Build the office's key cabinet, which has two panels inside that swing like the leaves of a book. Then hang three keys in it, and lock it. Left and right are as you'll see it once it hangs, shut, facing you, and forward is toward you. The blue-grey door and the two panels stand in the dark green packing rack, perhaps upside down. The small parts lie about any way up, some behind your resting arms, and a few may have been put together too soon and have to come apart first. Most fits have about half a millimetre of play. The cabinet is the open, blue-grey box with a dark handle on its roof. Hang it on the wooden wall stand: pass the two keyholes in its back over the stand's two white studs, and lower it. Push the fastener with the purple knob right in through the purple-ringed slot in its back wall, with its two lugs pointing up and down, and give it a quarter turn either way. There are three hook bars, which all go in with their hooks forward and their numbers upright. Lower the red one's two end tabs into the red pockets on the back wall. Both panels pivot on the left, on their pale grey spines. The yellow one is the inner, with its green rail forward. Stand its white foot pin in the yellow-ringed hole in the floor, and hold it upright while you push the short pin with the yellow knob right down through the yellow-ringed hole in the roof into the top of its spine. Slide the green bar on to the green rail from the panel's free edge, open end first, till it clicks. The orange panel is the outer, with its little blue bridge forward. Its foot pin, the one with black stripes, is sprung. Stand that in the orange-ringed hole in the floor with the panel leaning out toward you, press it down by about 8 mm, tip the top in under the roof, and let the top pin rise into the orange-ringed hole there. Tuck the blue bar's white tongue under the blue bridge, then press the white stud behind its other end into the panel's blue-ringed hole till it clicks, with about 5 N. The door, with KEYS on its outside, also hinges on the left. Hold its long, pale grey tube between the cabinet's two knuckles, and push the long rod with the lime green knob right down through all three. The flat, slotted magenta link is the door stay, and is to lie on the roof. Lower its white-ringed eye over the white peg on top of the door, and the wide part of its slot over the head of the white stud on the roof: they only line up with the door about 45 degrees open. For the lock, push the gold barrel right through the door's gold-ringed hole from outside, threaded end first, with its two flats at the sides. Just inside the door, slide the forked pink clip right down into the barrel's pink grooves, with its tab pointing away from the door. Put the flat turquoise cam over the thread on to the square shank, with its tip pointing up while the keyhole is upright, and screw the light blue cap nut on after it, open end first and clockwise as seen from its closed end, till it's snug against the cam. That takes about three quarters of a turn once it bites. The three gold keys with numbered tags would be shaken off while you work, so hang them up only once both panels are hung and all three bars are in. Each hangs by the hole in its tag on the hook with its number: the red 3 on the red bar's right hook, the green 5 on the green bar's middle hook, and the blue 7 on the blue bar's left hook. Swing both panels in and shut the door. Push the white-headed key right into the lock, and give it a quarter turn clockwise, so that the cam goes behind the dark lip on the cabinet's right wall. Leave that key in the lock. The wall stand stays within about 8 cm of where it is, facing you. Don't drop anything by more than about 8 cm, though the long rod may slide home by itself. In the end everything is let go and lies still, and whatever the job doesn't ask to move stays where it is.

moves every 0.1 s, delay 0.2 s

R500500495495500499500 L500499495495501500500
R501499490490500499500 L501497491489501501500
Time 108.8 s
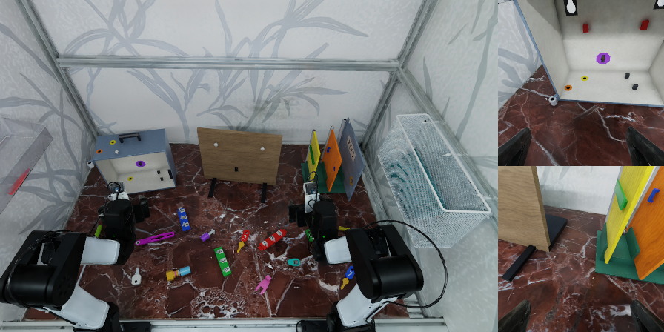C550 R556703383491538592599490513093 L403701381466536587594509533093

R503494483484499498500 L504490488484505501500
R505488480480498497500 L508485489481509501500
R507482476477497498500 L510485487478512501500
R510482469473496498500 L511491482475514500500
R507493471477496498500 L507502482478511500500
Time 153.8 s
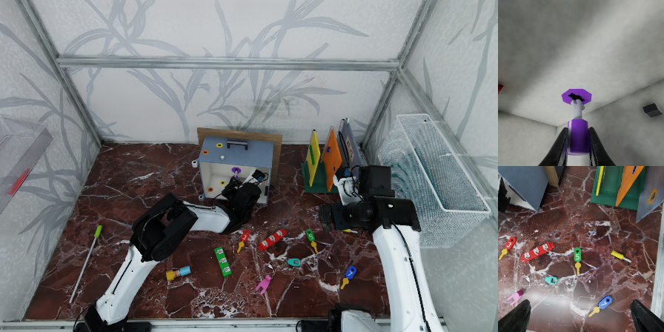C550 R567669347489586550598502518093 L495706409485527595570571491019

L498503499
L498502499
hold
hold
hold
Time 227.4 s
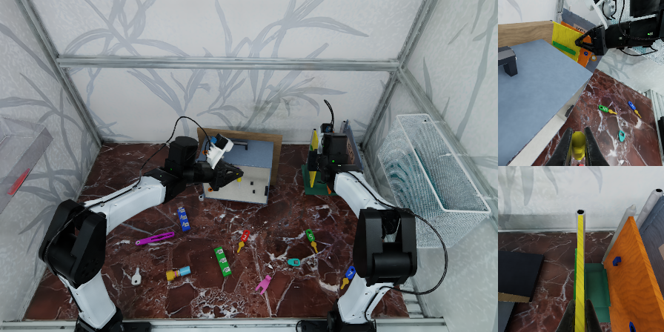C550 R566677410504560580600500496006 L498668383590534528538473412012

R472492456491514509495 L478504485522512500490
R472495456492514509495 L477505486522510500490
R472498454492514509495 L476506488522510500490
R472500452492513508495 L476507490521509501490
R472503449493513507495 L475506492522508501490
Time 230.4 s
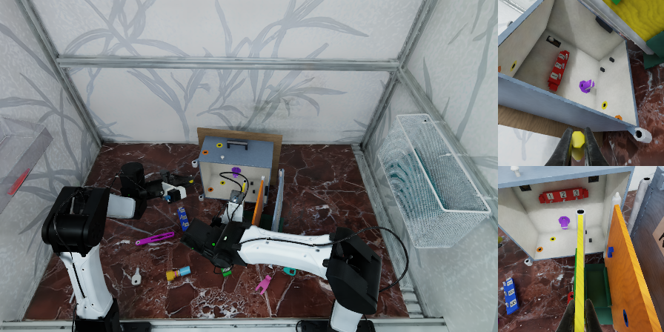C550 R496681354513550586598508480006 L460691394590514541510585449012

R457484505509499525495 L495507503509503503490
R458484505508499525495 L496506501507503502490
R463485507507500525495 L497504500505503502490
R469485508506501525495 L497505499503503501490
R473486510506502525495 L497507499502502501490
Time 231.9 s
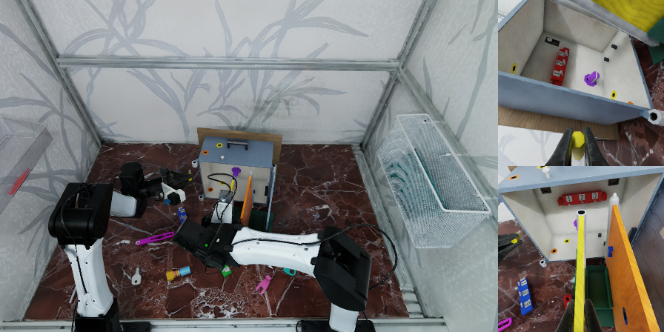C550 R490681357509547588598510485006 L459693398590511541505593464012

R480487506505503522495 L500504498
R481488505505503521494 L500503499
R482488504505503520494 L500502499
R484488505504503519494
R484488505504502518494
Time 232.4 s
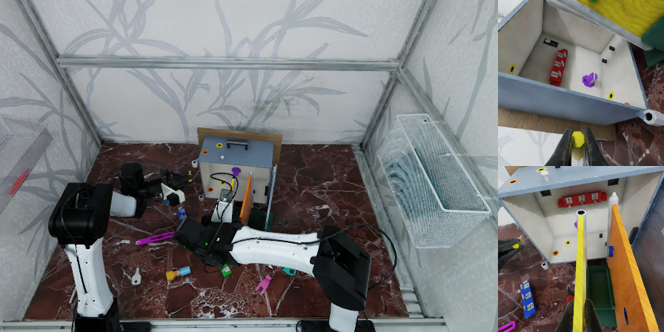C550 R490681358509546588598514483007 L459694397591511540505593463012

R484489504504502517494
R485490503504501515494
R485491503503500514494
R483490495503499513494
R481488488503499514494
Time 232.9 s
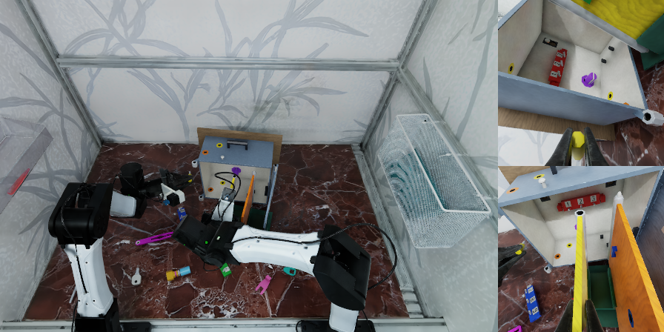C550 R490680359509546589596518481007 L459694397591511540505593462012

R492486490503501513494
R502485491502503511493
R502486491501502510493
R509486492500502508493
R513487492499502506493
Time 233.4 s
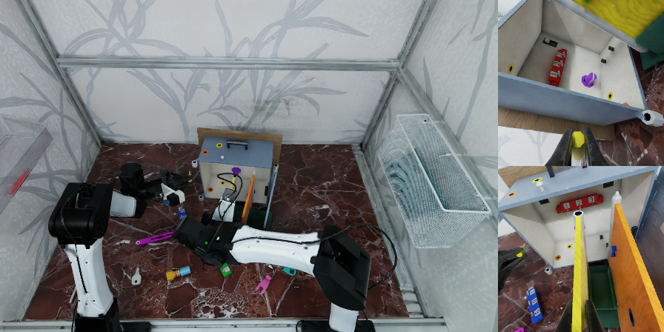C550 R490679358509545589595522479008 L459694397591511540505592462012

R517489493498502503493
R517492493497501501493
R518496493496499498493
R519498492495498495493
R520499491495498493493
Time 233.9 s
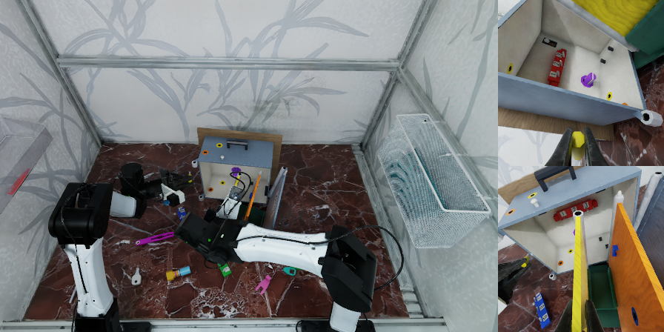C550 R492676359510544589592531475008 L459694397591512540505592462012

R522500491494498492493
R524500491494498492493
R524500491494498491493
R523500490494498491493
R522501490495498491493
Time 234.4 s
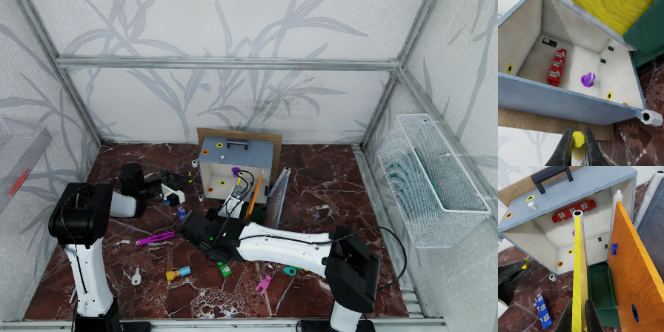C550 R493676359509545589591532474008 L459694397591512540505592462012

R522501490495498490493
R522501490495498490493
R522501490495498490493
R522501490495498490493
R521501490495498490493
R519501491496499490493
R518502492497499490493
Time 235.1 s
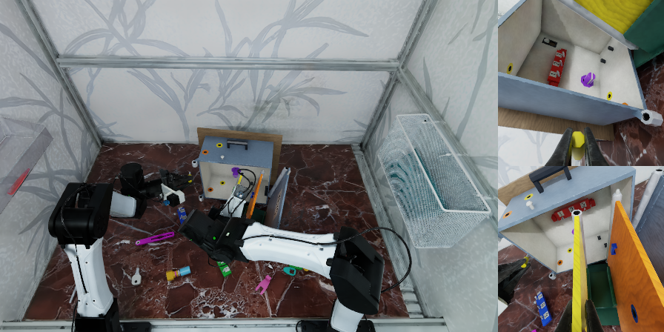C550 R494675358508547588591532475008 L459694397591512540505592462012

R518501493497500490493
R518501493497500490493
R518501493497500490493
R518501492497500490493
R516502492497499487493
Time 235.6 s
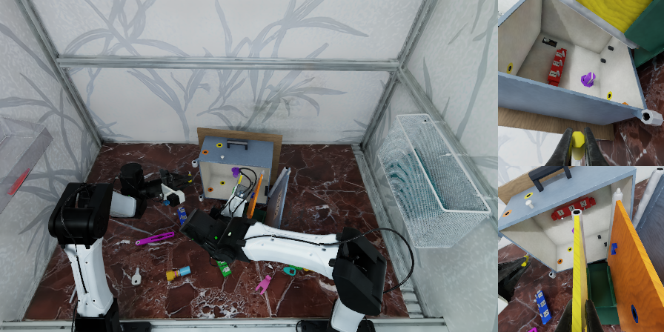C550 R494675358507548588591532475008 L459694397591512540505592462012

R513503492496499483493
R514503494496499480493
R514504496496499477493
R513504498497500475493
R512505499497500473493
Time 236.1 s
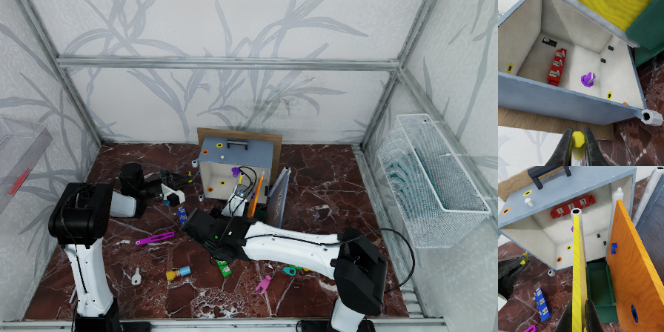C550 R494675358507550586592530475008 L459694397591512540505592462012

R511506501498499471494
R511507501498499469494
R513507501499498467495
R515507501499498466495
R525506500500498465495
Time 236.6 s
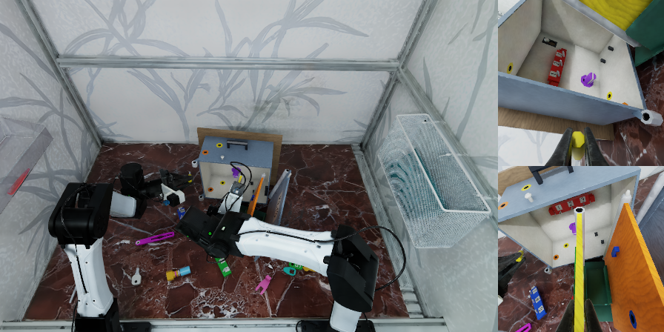C550 R493676358510552584594523474006 L459694397591512540505592462012

R533506500500498464495
R539507499501497463495
R544508498501496461495
R547510496500496460495
R548513496499496459495
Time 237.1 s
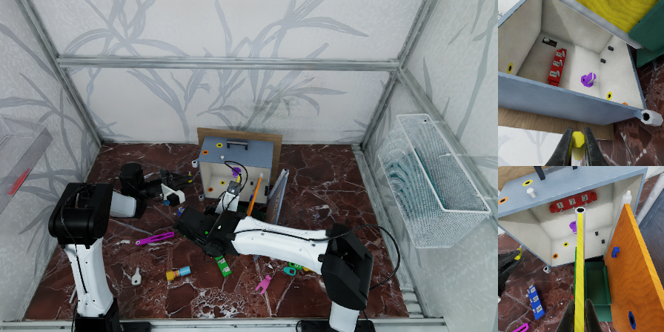C550 R493676358510552585594522476006 L459694397591512540505592462012

R550516497498496458495
R552517497498496457495
R553518498497497457495
R552518499497497458495
R551517499497497460495
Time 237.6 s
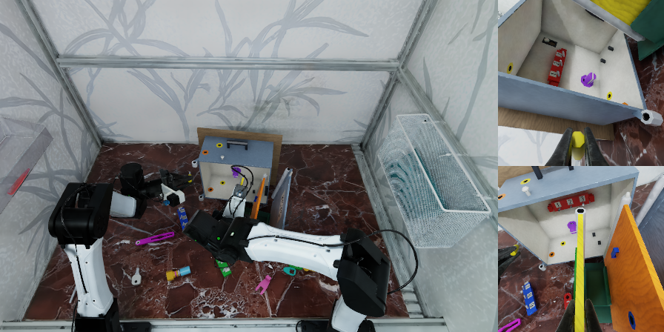C550 R498677356507551586596518481006 L459694397591512540505592462012

R550514498498498462495
R547513498498498464495
R545512499499498465495
R542511499499498466495
R541510499499499467495
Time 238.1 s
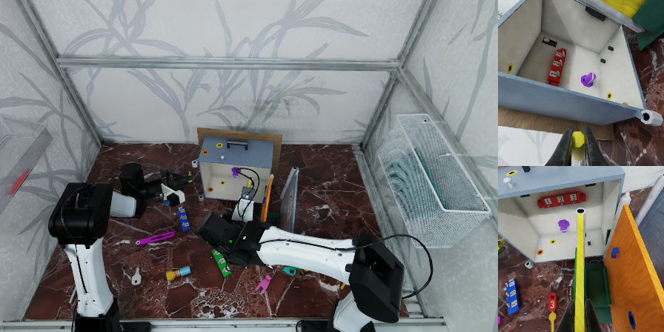C550 R504679356508551585598512484006 L459694397591512540505592462012

R541511500499499467495
R541511500499499468495
R539511500499500468495
R537511500499501468495
R534511500499501468495
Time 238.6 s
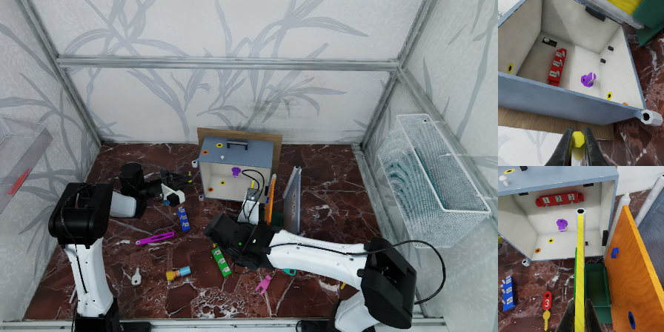C550 R507679355505551586598512487006 L459694397591512540505592462012

R533511500499501468495
R533510500499501468495
R533510500499501468495
R533509500499501469495
R531507500499502471495
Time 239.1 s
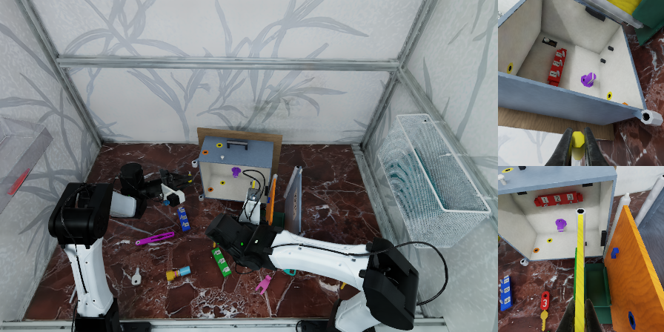C550 R508680355506551586599510487006 L459694397591512540505592462012

R527505499500501474495
R523505497499500474495
R522505497499500476495
R520505496499500478495
R518504495498500481495
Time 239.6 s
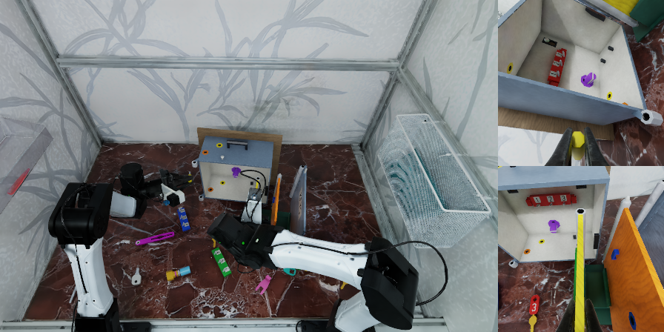C550 R510680357512549586599502485006 L459694397591512540505592462012

R515504495498499485495
R511504495497499489495
R508504496497499491495
R508503496497499491495
R507503496497499491495
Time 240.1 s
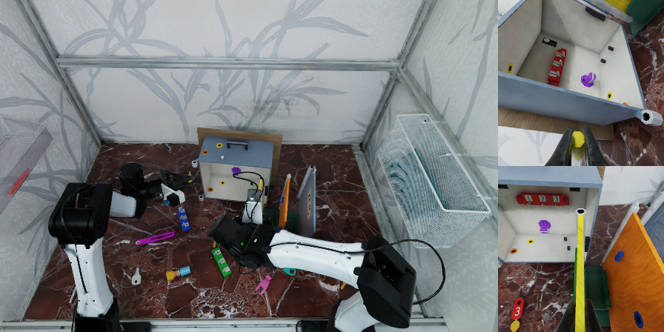C550 R513681357517547586599494484006 L459694397591512540505592462012

R507503496497499491495
R506503496497498492495
R505503497497498493495
R503503497497498494495
R503503497497498494495
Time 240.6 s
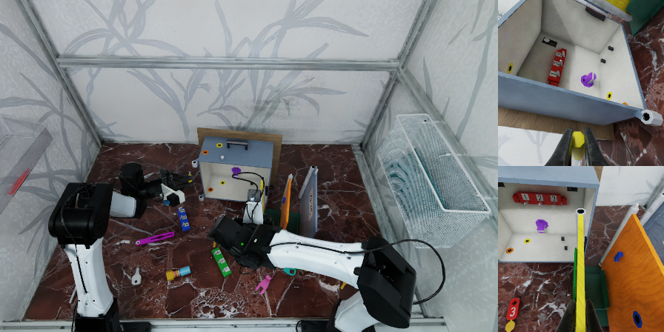C550 R514681356518547586598492484006 L459694397591512540505592462012

R503503497498498495494
R502503498498498495494
R502503498498499496494
R502503498498499498494
R502503498
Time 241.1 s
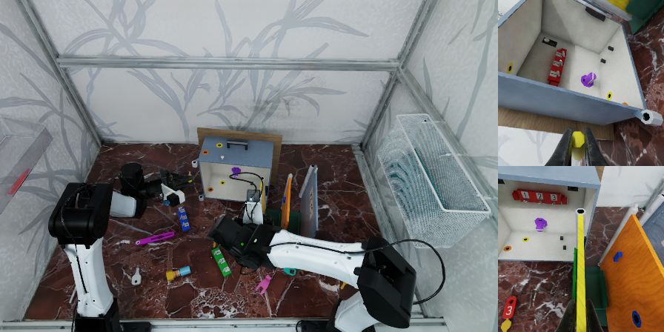C550 R514681356519547586598488485006 L459694397591512540505592462012

R502503498
R502503498
R502503498
R509503498
R517503499499499502494
R524503500499499503494
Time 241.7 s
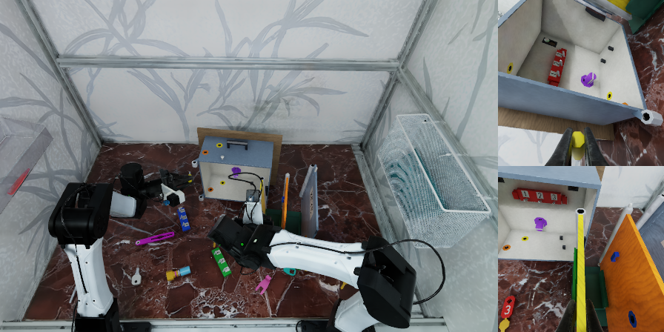C550 R515681356519547586598488485006 L459694397591512540505592462012

R527502503499499503494
R525502508
R522502511499498502494
R519502514499497503494
R517501516499496503494
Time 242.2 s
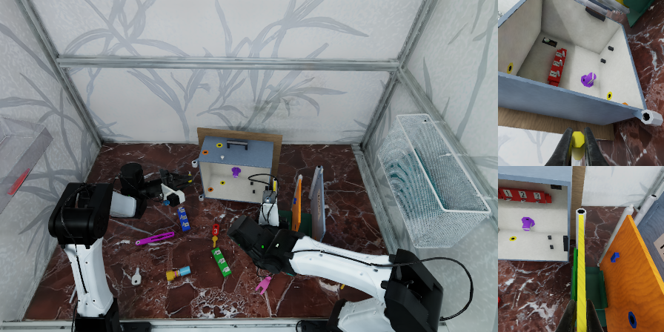C550 R526680356518547586598489485007 L459694397591512540505592462012

R515501519500496503494
R513501521500495504494
R511500523500495504494
R510500524501495505494
R508500525501495505494
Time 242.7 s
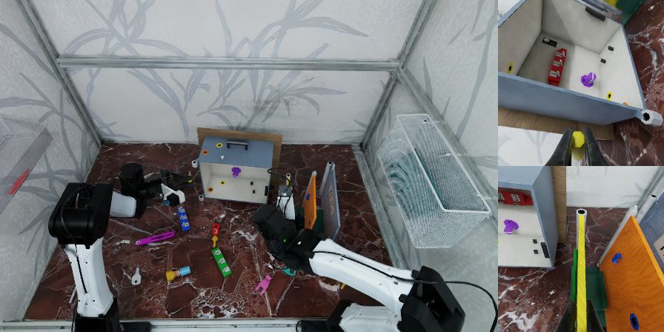C550 R537680361517548586598488487007 L459694397591512540505592462012

R507500526501494505494
R506500527501494506494
R505499528502494506494
R504500529502494506494
R503499530502494506494
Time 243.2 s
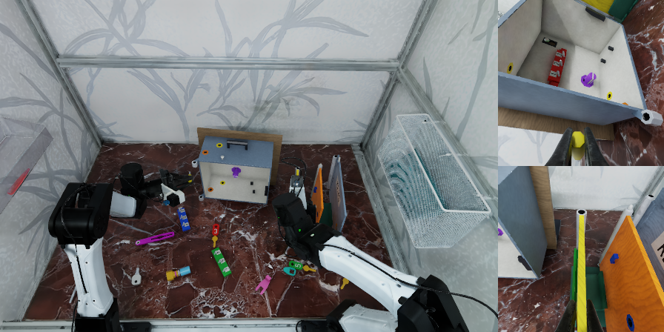C550 R545680368517549586598488488007 L459694397591512540505592462012

R503499531502494507494
R502497533503494507494
R502496534504494507494
R501496535504494507494
R501496535504494507494
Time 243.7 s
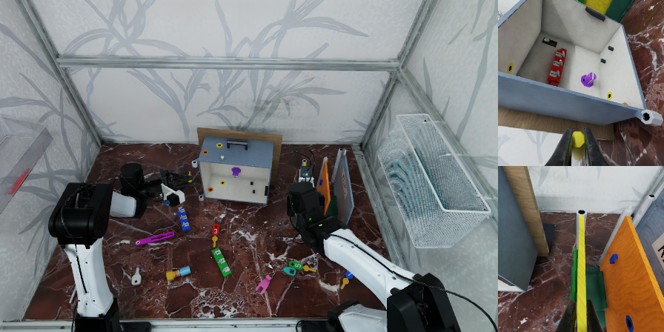C550 R551680376515550585599488489007 L459694397591512540505592462012

R501497535503494507494
R501498535503494507494
R500500500500500500494
R500500500
R498500495
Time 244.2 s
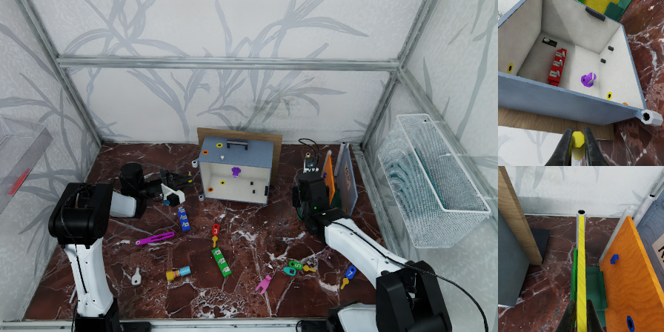C550 R555680383515550585599488490007 L459694397591512540505592462012

R500500498
hold
R498500500
R498500501
R499498504
R500495507
R501495511
R501494516501499502494
R503494520501499503494
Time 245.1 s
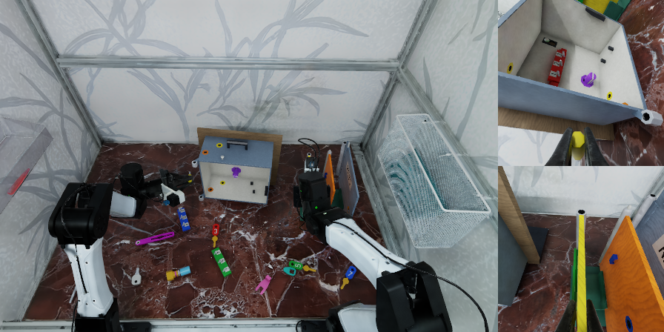C550 R555680382515551585599486491007 L459694397591512540505592462012

R504494523502498503494
R504494524503498503494
R503494525503497503494
R502494526503497503494
R501494527504496504494
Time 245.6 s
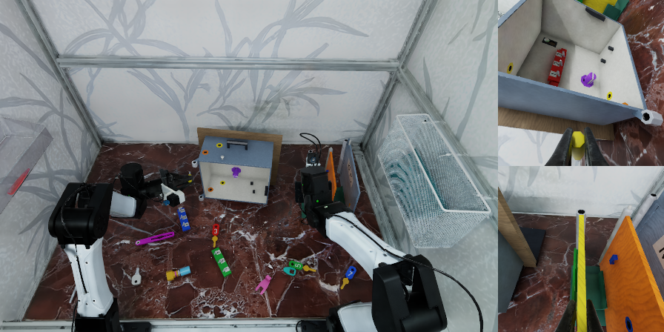C550 R558680386516552584598485490007 L459694397591512540505592462012

R500494527504496504494
R499493527504496504494
R499493528505495505494
R499493529505495505494
R499493529505495505494
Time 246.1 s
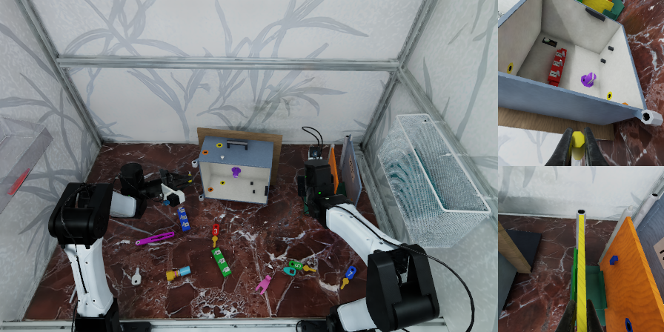C550 R560680391516553583598484491007 L459694397591512540505592462012

R498493530506495505494
R497493530506495505494
R497493530506495506494
R497493531506495506494
R497493531507495507494
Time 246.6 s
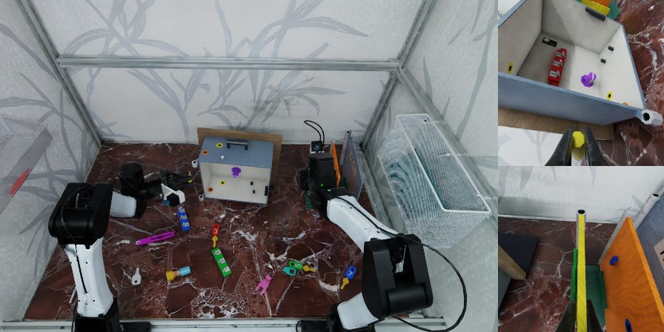C550 R562679397515554583598484492007 L459694397591512540505592462012

R497493531507494507494
R496493532507494507494
R496493532507494506494
R495494532507494506494
R494494527507494506494
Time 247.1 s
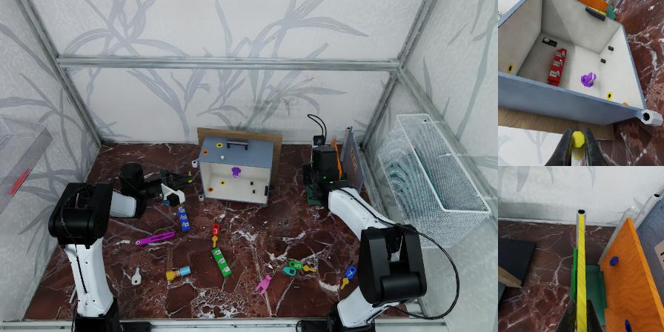C550 R565679402514555582599485494007 L459694397591512540505592462012

R494494526507495507494
R494495526507495507494
R494495527507495507494
R493495525508495507494
R493497525508495507494
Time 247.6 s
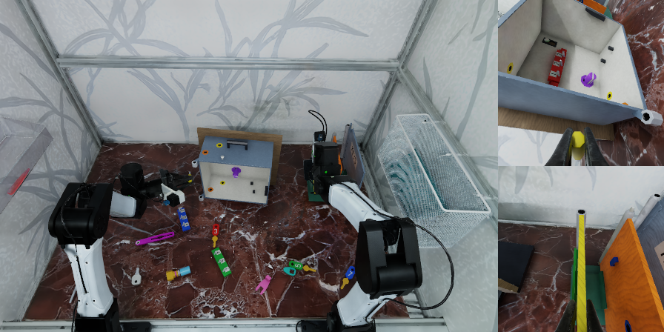C550 R566679406513555582599485495007 L459694397591512540505592462012

R493499525508495507494
R493499525508495507494
R493499523508495507494
R492499521507495507494
R491499520507495507494
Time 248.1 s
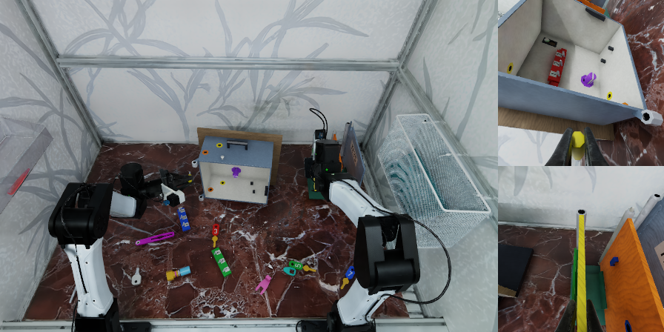C550 R566679408512555583599485495007 L459694397591512540505592462012

R491499520507495507494
R491499520507495506494
R491499520507495506494
R491499520507495506494
R491499520507495507494
R490493521509495507494
R488487523511495506494
R488481525513495506494
R488475526514495506494
R488470528516495506494
R488464529518495506494
R488458530520495507494
R488452531522495507494
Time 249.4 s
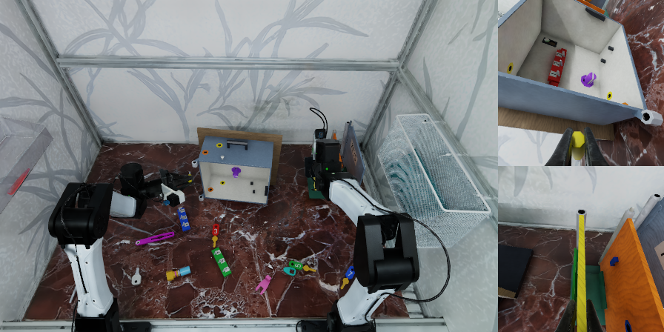C550 R566679408512555583599485496007 L459694397591512540505592462012

R488450531522496506494
R488449532522496506494
R488448532522496506494
R488446532522496506494
R488445531523496506494
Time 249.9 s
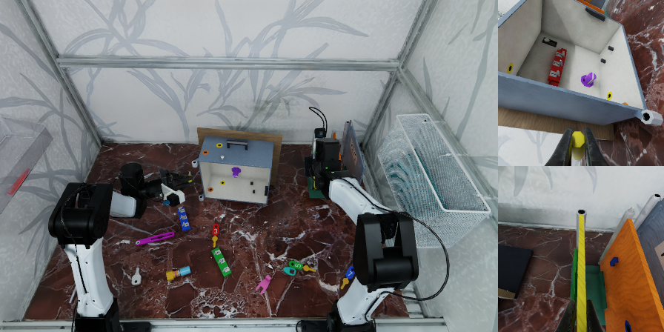C550 R566679409512555582599484496007 L459694397591512540505592462012

R489443532523497505494
R489442532524497505494
R489440532524497505494
R490440532524497505494
R490440531525497505494
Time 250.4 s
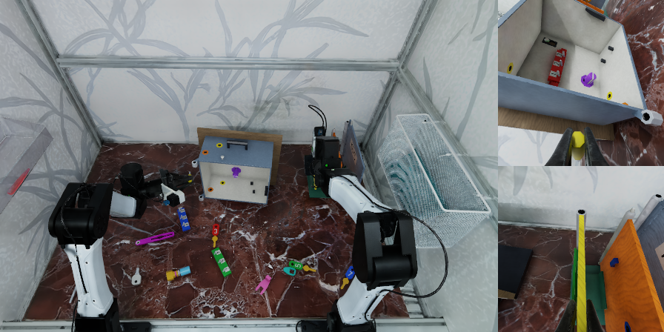C550 R566679410512556582599484496007 L459694397591512540505592462012

R490441531525497505494
R490441530525497505494
R490441530525497505494
R490441530525497505494
R490442530525498505494
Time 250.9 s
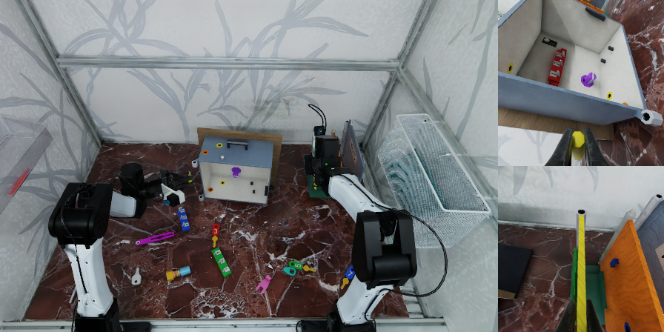C550 R566679410512557581599484497007 L459694397591512540505592462012

R491442528526498506494
R491443526526498506494
R492443525526498506494
R492444524526498506494
R490444526525498506494
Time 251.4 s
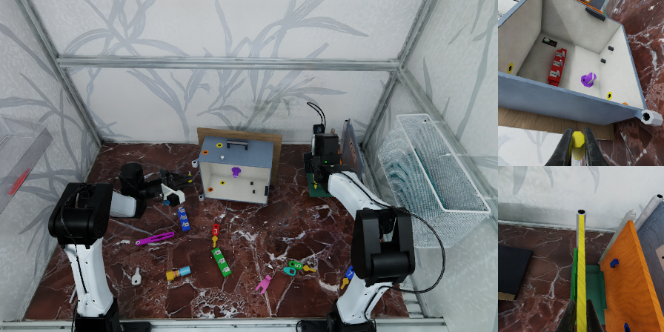C550 R566679411512558581599483497007 L459694397591512540505592462012

R489444527525498506494
R487444529525498505494
R486444530525499505494
R485444530525499505494
R485444530525500505494
R488444527525500505494
R489444527525501505494
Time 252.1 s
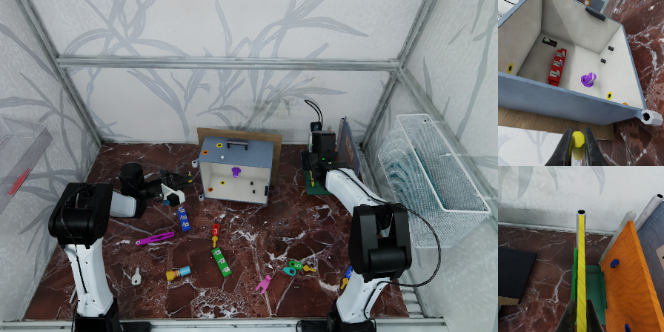C550 R563678414510558581599484499007 L459694397591512540505592462012

R490444527525501505494
R490444528525501505494
R490444528525501505494
R492444525525501505494
R494444523525502504494
